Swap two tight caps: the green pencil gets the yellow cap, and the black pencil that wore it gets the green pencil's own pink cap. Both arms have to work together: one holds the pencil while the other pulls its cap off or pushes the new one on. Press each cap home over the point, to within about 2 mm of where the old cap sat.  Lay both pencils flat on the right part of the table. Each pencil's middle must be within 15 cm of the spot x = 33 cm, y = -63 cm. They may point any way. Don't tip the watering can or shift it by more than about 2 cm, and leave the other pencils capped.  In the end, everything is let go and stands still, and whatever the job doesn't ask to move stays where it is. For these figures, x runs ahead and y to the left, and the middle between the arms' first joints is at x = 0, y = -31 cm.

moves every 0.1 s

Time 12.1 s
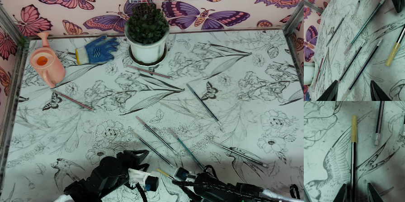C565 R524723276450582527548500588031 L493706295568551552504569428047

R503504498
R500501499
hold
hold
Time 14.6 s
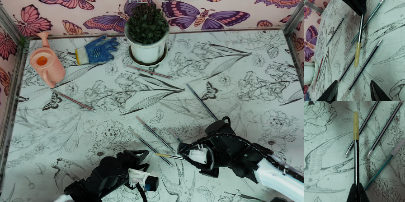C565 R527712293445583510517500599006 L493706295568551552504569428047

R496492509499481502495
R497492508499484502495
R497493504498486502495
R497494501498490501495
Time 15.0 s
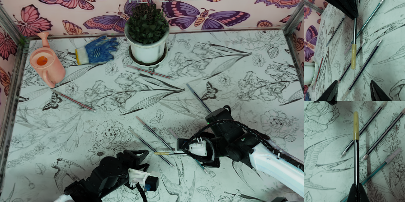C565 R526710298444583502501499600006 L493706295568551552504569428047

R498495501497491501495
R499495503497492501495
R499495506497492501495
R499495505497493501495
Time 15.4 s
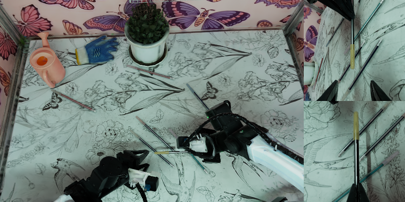C565 R526710300444583498494499600006 L493706295568551552504569428047

R498495500497494501495
R498496497497496501495
R498496496496498501495
R498496497496499502495
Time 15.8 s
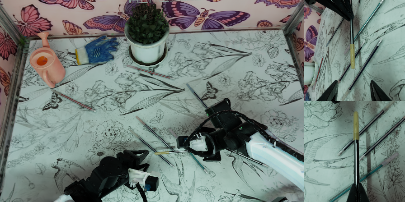C565 R526710300444583496491499600006 L493706295568551552504569428047

R498496498497499502495
R498497499497499501495
R499499499
hold
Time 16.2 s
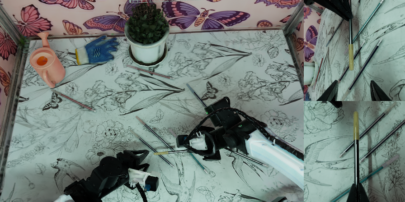C565 R526709300443582494490501599006 L493706295568551552504569428047

hold
hold
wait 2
L506497501500499501500
L513495502500498501500
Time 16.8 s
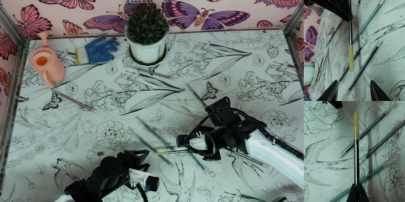C565 R526709300443582493490501599006 L494705295569551552503569428047

L520493504500496501500
L519495506500494502500
L515497507500494502500
L507499507500494501500
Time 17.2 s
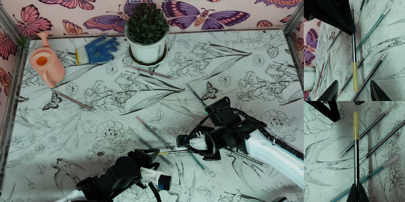C565 R526709300443582493490501599006 L501703295568552553503569428047

L502504507500495501500
L501508506500496501500
L503508507
L506504507
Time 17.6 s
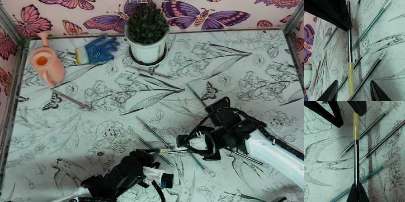C565 R526709300443582493490501599006 L502707296564555553503568426047

L506498507502499497500
L507496507502499497500
L507497507502499497500
L506499506502499497500
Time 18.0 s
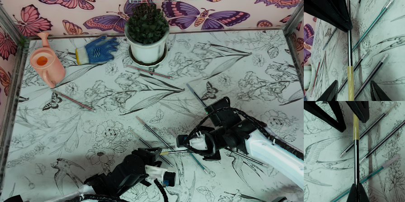C565 R526709300443582493490501599006 L503708298564555554503568427047

L503499505502499497500
L502497504502499497500
L501496503
L500498502
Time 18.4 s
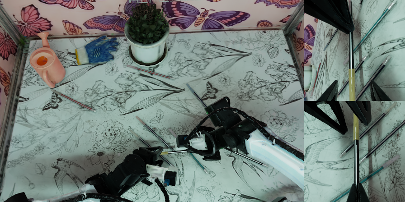C565 R526709300443582493490501599006 L504708298565554554504569427047

L499499502
L499499502
hold
L498501501
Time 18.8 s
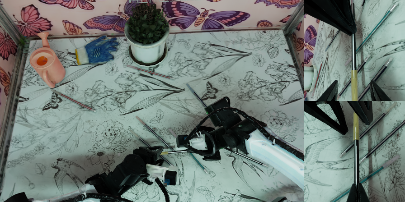C565 R526709300443582493490501599006 L504707299565552555506569428047

L498503500
L498503499
L498504499
L497503499
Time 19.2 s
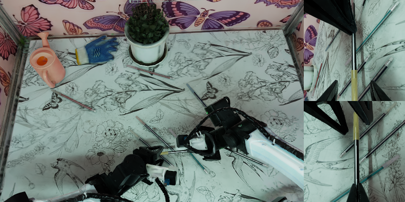C565 R526709300443582493490501599006 L504707299565552555506569428047

L498502499
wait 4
L500499501
L499499502
L500499502
L500499502
L499499502
L499499502
L500499502
hold
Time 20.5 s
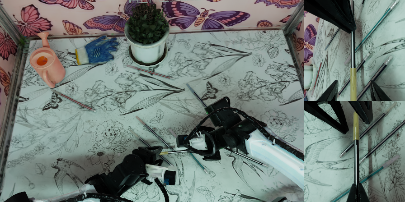C565 R526709300443582493490501599006 L504708299565552555506569428047

hold
hold
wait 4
L501498500
L501498500500500500460
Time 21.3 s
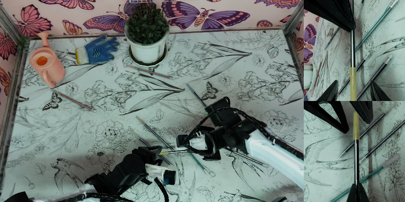C565 R526709300443582493490501599006 L503708299564553555505569428036

L501498500500500500460
L501498500500500500474
L501498500500500500491
L501498500500500500492
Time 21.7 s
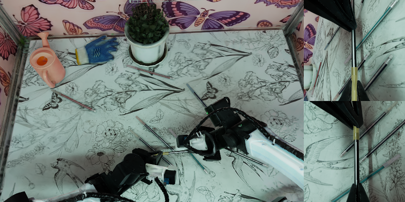C565 R526709300443582493490502599006 L504708299564553555505569428008

L501498500500500499492
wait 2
R501500501 L499499501501499500492
R503501501501501499495 L498500501
R504502502 L496501502501498501492
R505503502501502498495 L495502502
R506503502501502498495 L495503502
R507504502501502497495 L495503502500497501492
R507504502501502497495 L495503502
R507504502501502497495 L495503502
R507504502501502497495 L495503502
R507504502501502497495 L495503502
R506503501 L496503501
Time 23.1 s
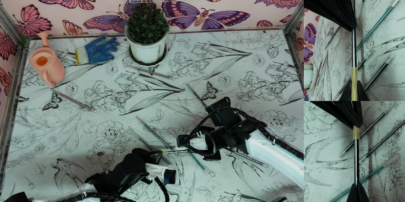C565 R526709300443582493490501600006 L503708299564553556506569428008

R506503501 L496503501
R506502501 L497503500
R505502501 L497503500
R504502501 L497503500
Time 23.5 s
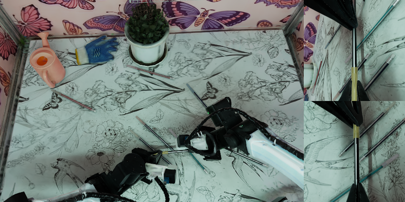C565 R526709300443582494491500600006 L503708300563553556506569428008

R504502501 L497503500
R503501500 L498503500
R503501500 L498502500
R502501500 L499502500
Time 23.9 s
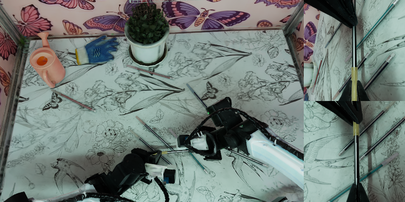C565 R527709300444582495491500600006 L503708300563553557507569428008

R502501500 L499502500
hold
hold
hold
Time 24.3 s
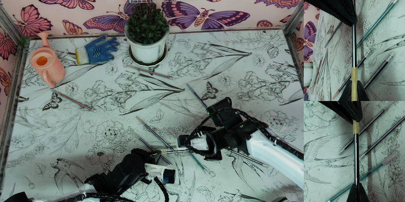C565 R527709300444583495491500600006 L502709300563554557507569428008

R502501501
R504501501
R507500500
R507499499 L503498499
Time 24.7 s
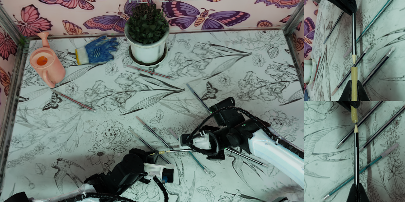C565 R532711302449586497495501600006 L500710300560555558507569428008

R505495498500497505495 L508494497501503497492
R503490496500494509495 L509493497501504497492
R502487495500493511495 L509492497501504497492
R501486494500491512495 L510493497500504497492
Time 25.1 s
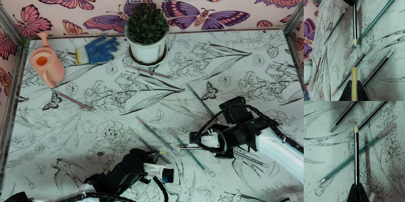C565 R540712304453588499498500600006 L501710300561555558507569428008

R496486492500491513495 L510492497501504497492
R491486491499491514495 L510492497501504497492
R484487498500494514495 L508493497498504497492
R480488506500498514495 L507494496495503497492
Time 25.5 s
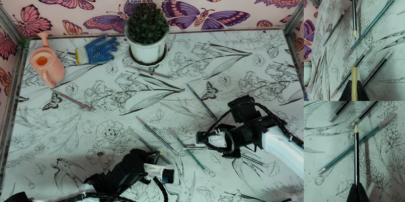C565 R544712303453588498498501600006 L501710300562555557506568427008

R477491521500506514495 L504496494488503497492
R476494535501513514495 L502497492482503497492
R476493533501511513495 L501497493484502497492
R476490538503513513495 L500501490482503498492
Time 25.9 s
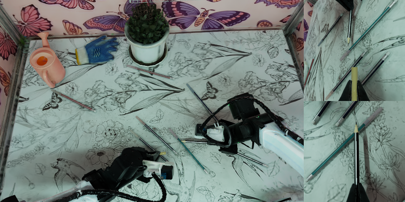C565 R544715309452588503510502599006 L501709299564559549507559419008

R476489540504513512495 L499504487481503499492
R477491540504513512495 L499503488481503499492
R478490531504508511495 L502500490486503498492
R478488528504507511495 L501500489483503498492
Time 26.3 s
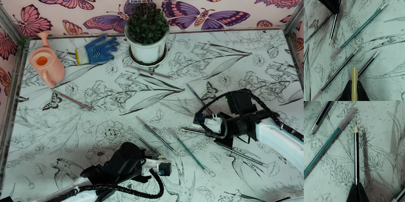C565 R543717317453588511525501597006 L500711297565565539507545411008

R478487526504505511495 L499501488481503498492
R477488524504504512495 L500499490482502498492
R477488518503501511495 L499501487479503498492
R477487513503499511495 L498504485477503498492
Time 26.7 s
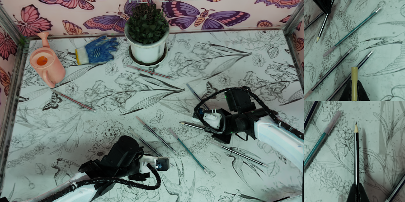C565 R543717321454588515532500595006 L499711296566569529509531405008

R477486510503497511495 L498504486480503498492
R477486509503496511495 L499505484479504499492
R477486509503495511495 L499504483478504499492
R477486509503495511495 L499502486480503498492
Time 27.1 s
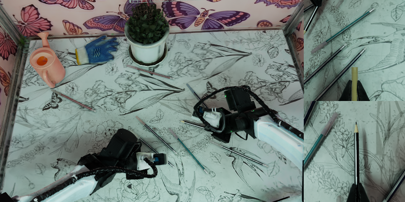C565 R543716323454587517533499594006 L498712294568572516509514401008

R478487506503495511495 L499502487482503498492
R482490501501496510495 L499502486483504498492
R485494497500496508495 L501501489487503499492
R489496496499497506495 L502498491491503499492
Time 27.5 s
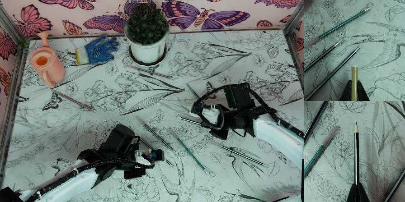C565 R539714325448584518531499595006 L497713292568573507508502400008

R492498496499497504495 L503497492494503499492
R496499497 L503497493495502499492
R499500498 L503498495496502499492
L503497495496502499492
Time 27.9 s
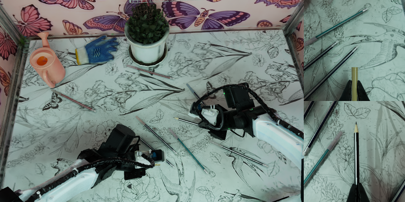C565 R537713324445582516530501595006 L497713291568573506508500400008

L502498496497502499492
L501499497
L500501498
hold
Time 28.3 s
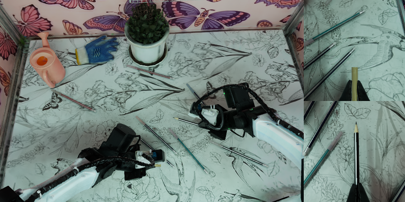C565 R537713324445582516530501596006 L497713290569572502506497400008

hold
hold
hold
R501509500 L500508501
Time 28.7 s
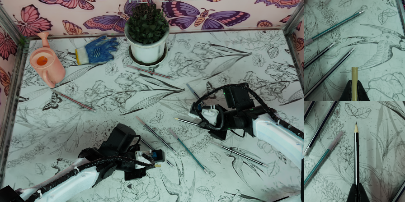C565 R537714324445582516529502596006 L497713290569572502506497400008

R501517500 L500516501
R501524500 L500523501
R502529499 L499527499
R502524499 L499521499
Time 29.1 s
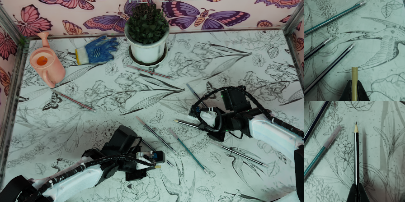C565 R537719324445583514529503596006 L497718290568573501506495400008

R501517500 L500514501
R501509501 L501506502503500498492
R501505501 L500504501
R502505499501501499521 L498504499501500499518
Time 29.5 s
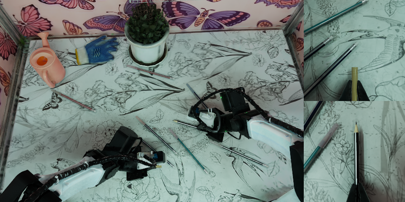C565 R537722325445582516529501596006 L498721291569572502506497400008

R502506497500501499521 L497505497500500500518
R502506497500501499516 L497506496500500500515
R502506496 L497505497
R502505497 L499502499
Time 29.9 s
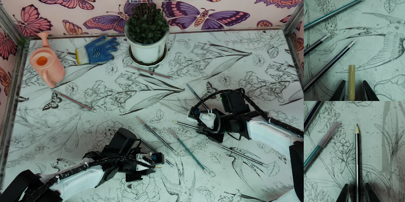C565 R537723324445582516529501596025 L497722290569572502506497400025

R502503499
R501495500 L500494500
R500490500 L500488500
R500479498499502500500 L499477500502500500500
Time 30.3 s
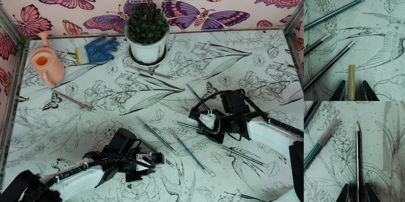C565 R538723323446583515530501595025 L497721290569572502506497400025

R498468497 L500465501504500500500
R494466493501509501500 L500464505512500500506
R490471487502514501500 L498471506517500501506
R489484478500521501500 L494484506522500503506
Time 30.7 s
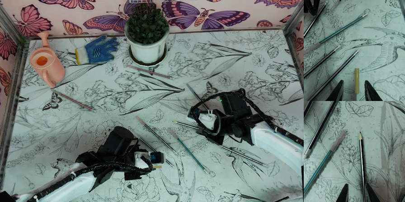C565 R536716322446582519534500594025 L498711291572569509506506400031

R490494475498525500500 L491491505524500504500
R491496479499529501500 L491493507527499504505
R492493486501530502500 L494489511528498503500
R496491495503525502500 L497488513524498501500
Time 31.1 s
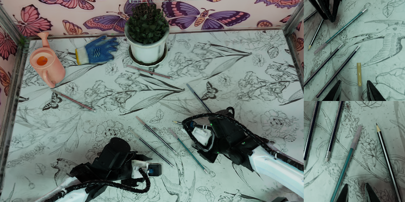C565 R532716309454584528553501585025 L495710290569568523503529404037

R497490500503523502500 L498487515522498501500
R497491500503521502500 L498488514520498500500
R497493497503519502500 L499488511519498500500
R498492498503517503500 L499488510517498500500
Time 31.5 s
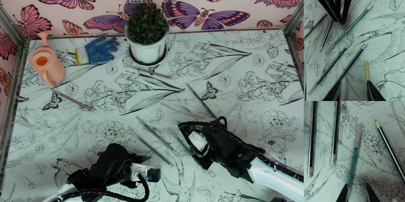C565 R530716306458584534564501577025 L494709292569565533503543410037

R500492502503514503500 L500488510514498499500
R499491503503513503500 L499486510516498499506
R498491501503512502500 L498486510519498499506
R497491499503511502500 L498485509520498499500
